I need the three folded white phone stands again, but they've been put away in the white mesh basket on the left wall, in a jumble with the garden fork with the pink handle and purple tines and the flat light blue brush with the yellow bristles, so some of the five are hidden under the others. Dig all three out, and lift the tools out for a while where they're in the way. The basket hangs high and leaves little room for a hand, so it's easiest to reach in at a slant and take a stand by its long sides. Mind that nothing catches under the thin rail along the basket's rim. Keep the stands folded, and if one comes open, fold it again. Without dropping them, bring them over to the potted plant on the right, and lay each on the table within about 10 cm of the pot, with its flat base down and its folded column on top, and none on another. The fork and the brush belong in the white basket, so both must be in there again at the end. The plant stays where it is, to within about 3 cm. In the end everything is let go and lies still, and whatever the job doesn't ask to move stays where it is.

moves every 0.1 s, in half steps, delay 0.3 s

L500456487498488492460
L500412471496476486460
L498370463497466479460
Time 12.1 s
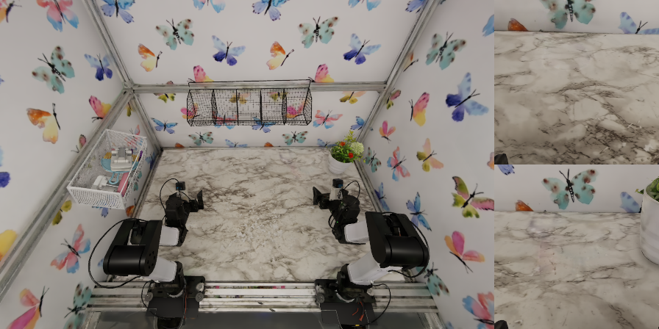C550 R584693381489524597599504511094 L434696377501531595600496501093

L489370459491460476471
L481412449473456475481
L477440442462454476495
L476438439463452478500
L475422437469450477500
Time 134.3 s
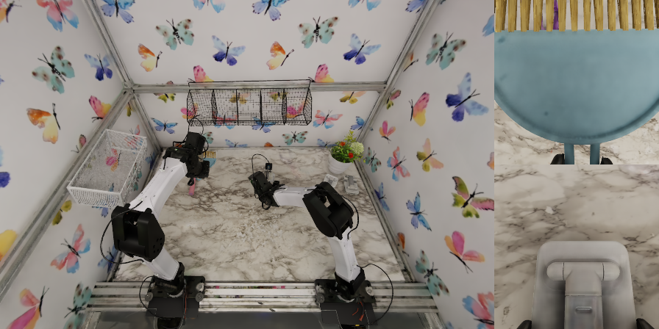C550 R524709400514561578599499483063 L448668383493588548600509498023

R544454519505520502490 L468410455509498509490
R542452520507520501490 L465410453507498510490
R548452522507522501490 L461400450508498512490
R542456518506518499490 L465414454507498510490
R545460516504518498490 L465416450508498512490
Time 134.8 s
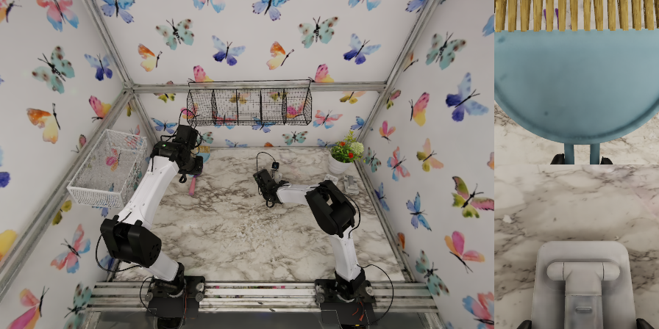C550 R532710401521562576597498474063 L444656379490586550599513499023

R545462516504518498490 L464416446506498513490
R551462518504522498490 L458406444506498513490
R543464515504518498490 L464420451507498510490
R544468513504518498490 L459428451505500511490
R545474512501518497490 L456436448503502512490
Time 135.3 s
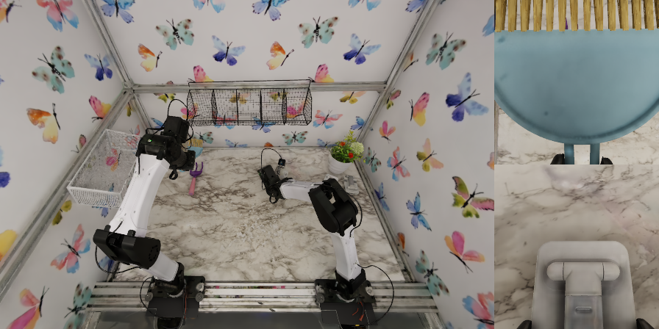C550 R540707405529561574593500463063 L438640373485583554599517501023

R551476514501520497490 L450420446506502513490
R542474514501518497490 L462436456505502511490
R551480514500522496490 L454452458503504512490
R560484514497524495490 L437468461501506511490
R552490511497520495490 L448474469502506508490
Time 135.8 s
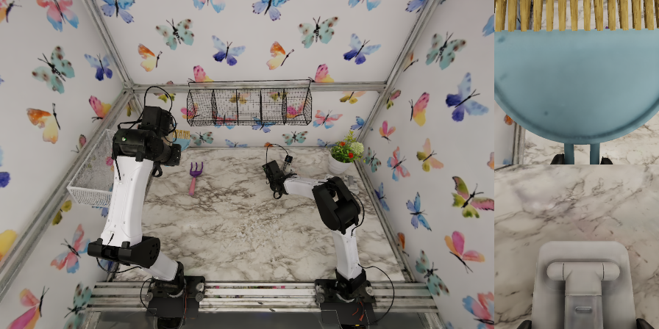C550 R547705408535561571589501455063 L431627367481579559598521503023

R561492511497524493490 L449466471505510506490
R565492511497526493490 L449464471507512506490
R569490516497528493490 L430462469508512507490
R578488516497530493490 L426464470508512507490
R579488514495530494490 L434468476508516507490
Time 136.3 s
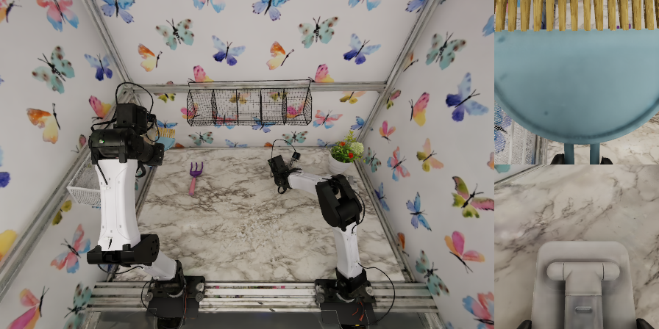C550 R556704411543560567583502444063 L419622364477578558597525505023

R576490511495530494490 L436472481508518507490
R570492509495528494490 L438476485506518508490
R570494507494526492490 L437476488509518509490
R565502507494524492490 L449494491502516508490
R563508508494522492490 L460514495494512505490
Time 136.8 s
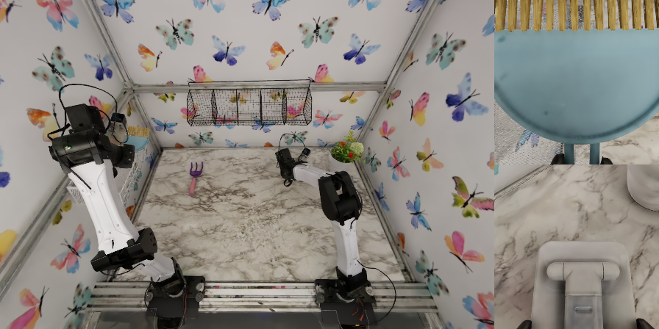C550 R568703417554560559572502431063 L400618359473576560596528508023

R556516507494518492490 L474532501485508505490
R551520505494514492490 L478548504477502502490
R542524505494510492490 L478560499475498503490
R535524508497508493490 L479562497473496504490
R527522511499506494490 L478562495480496505490
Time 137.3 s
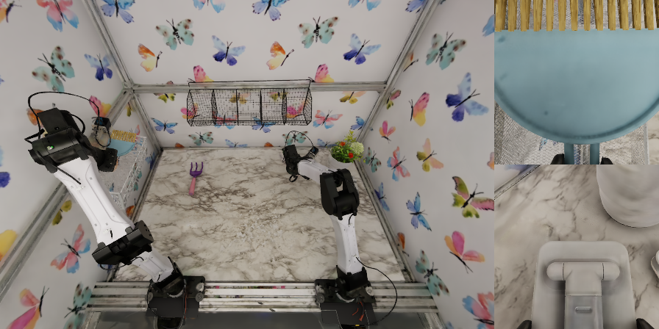C550 R579707420561561551563501422063 L388622357473578556595530504023

R520516510500504496490 L478548501491498509490
R515504508 L484528503498500510490
R512500507 L487508501506500513490
R511500506 L489494501511502515490
R511504504497500495490 L492496497510502513490
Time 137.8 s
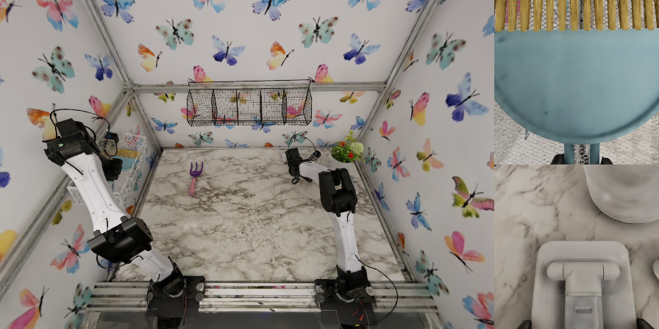C550 R584714421563561547560499420063 L383640357475589538597526501023

R512506501497500493490 L494490501510502511490
R511504499495500494490 L492488502511502508490
R510504498495500494490 L493488499511502508490
R511504495495500494490 L494492496508502507490
R511506495495500494490 L497492495508502507490
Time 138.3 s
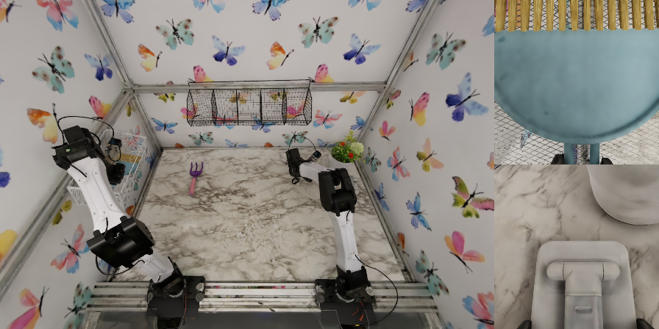C550 R584716423563560549560502420063 L382645358473589538596528501023

R513506494493500494490 L497496495507502506490
R514508491493502494490 L499498494506500504490
R513510490492502493490 L501496493
R511508490492502493490 L501496493
R509506491493500494490 L501496493
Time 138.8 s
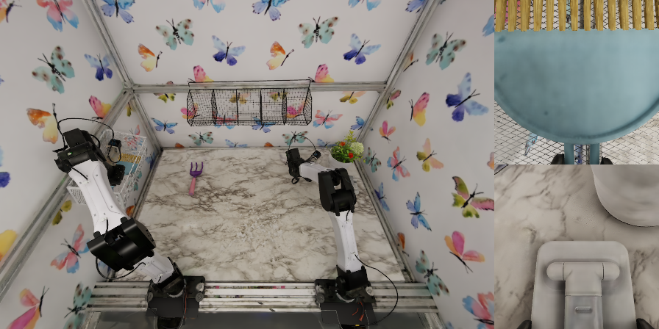C550 R584716423563560550560503420063 L380647359471587541595531501023

R509502491493500494490 L501496493
R509502491493500494490 L500496491
R509502491493502494490 L501496493
R507502492494502496490 L501498493
R505502496 L502498495
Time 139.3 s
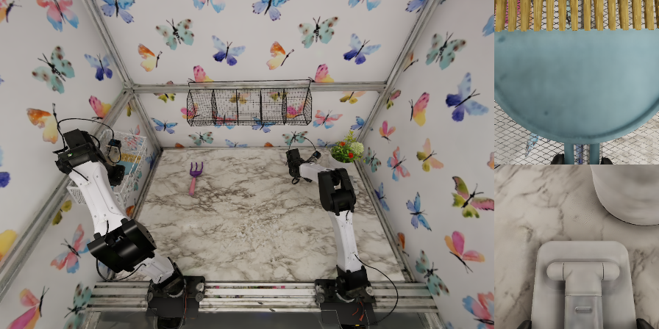C550 R585716423563560549560501420063 L380646359471586542595531502023

R505502496 L502498495
R503502496 L503498496
R503502496 L503498496
L503498496
L501498497
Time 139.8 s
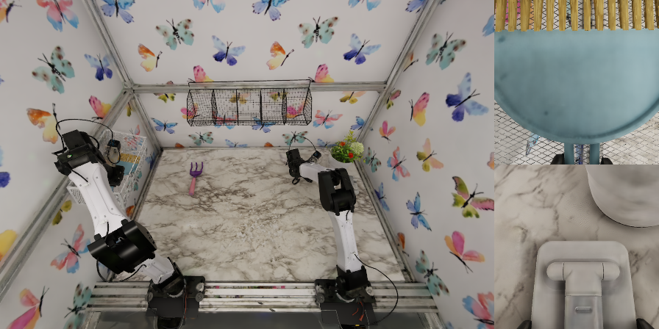C550 R585716422564560548560499420063 L380646358471586542595531502023

hold
hold
hold
hold
hold
hold
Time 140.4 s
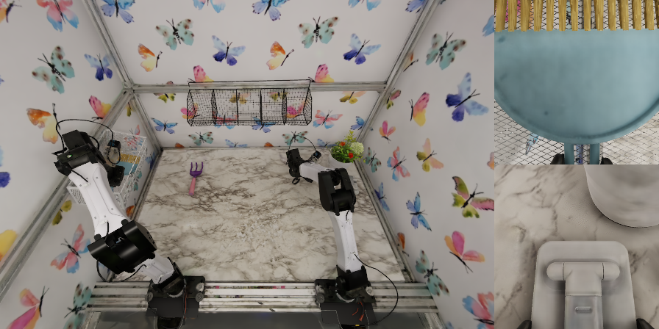C550 R585716422565560547560498420063 L380646358471586542595531502023

R502502499500500500529 L500498500500500500518
R502502499500500500529 L500498500500500500518
R500502500500500500524 L500498500500500500515
R495500503 L499496503
R489500505 L499496503
R489500505 L499496503
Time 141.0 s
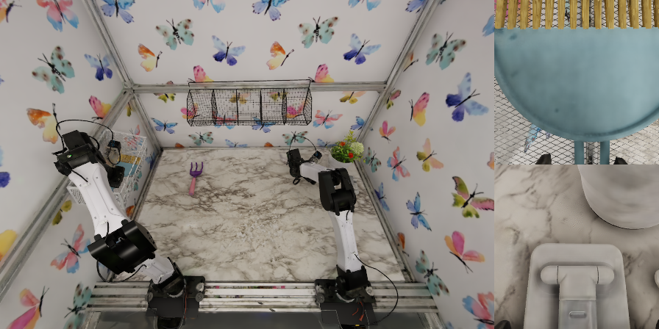C550 R587717422566560546559497419090 L380647358471587541595531502039

R488494503 L508474503504502498500
R490488502 L518452500505504496500
R487482501 L531434501508504494500
R487476500 L543436502507506488500
R486472498 L547456500504506485500
R481462498 L562466504505504482500
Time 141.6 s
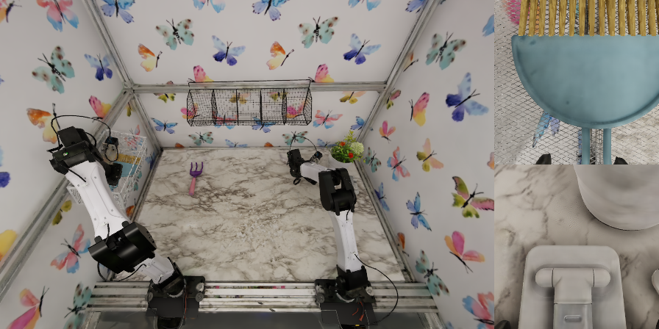C550 R587717422566560545559496419090 L381640357469584544594533503039

R479450497505498502500 L574472507508502483500
R479444497506498504500 L570478509508502483500
R476430496508500503500 L574480512509498487500
R474418492511500504500 L579480509510496489500
R466410489513500505500 L589482511512496492509
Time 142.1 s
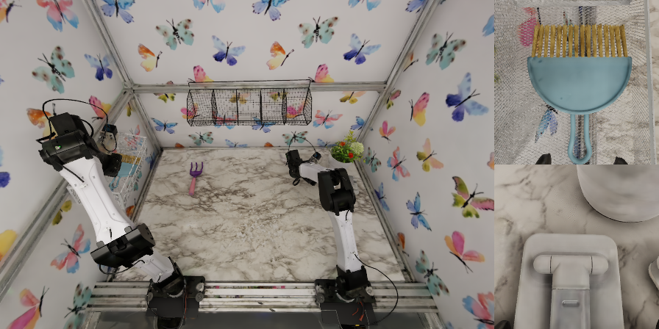C550 R586718420566561544559493420090 L390627357473582551595531502039

R460410486515500504500 L586482508511492495509
R461416478512500503500 L582490510508490494505
R465428472510502502500 L577500514506488493500
R470436465507500501500 L571516520500488491500
R475440461507500501500 L570524522498488490500
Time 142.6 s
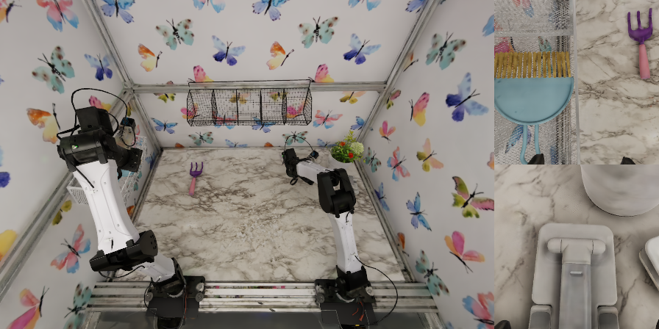C550 R579711417565561546561495421090 L410622359478579558596527499048

R484440457507498501500 L551544529490486489500
R490438456510496502500 L535562537485486487500
R497438455510494502500 L519582544481486487500
R497436460512492501500 L516590552480490490500
R499436465514490502500 L516588559484494490500
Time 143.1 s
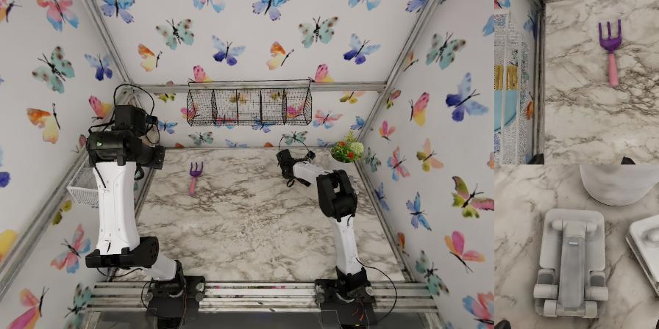C550 R575707411565561546562494422090 L423624362482580557597522499048

R500440467514486502500 L515582561489496490500
R504442467513486500500 L515582561490496489500
R503442470512484503500 L517584560492498488500
R502444472512484503500 L517586560492498488500
R504448471512482503500 L517588560494498487500
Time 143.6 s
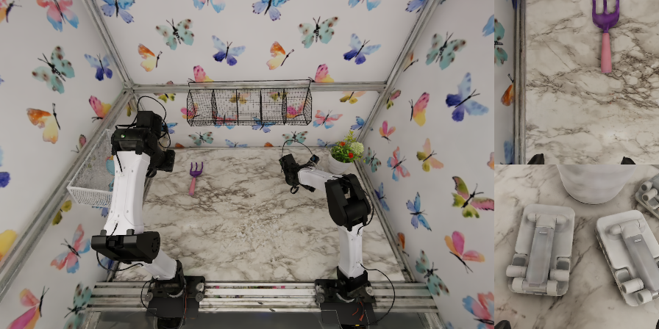C550 R576702401563560550565494425090 L424641368483589543598518502048

R504450471511482504500 L515588559497498488500
R504454471511482506500 L514590558499498487500
R502454472511482506500 L514590558499500489500
R502456472510480507500 L515590559501500488500
R502456472510480507500 L512590558501498488500
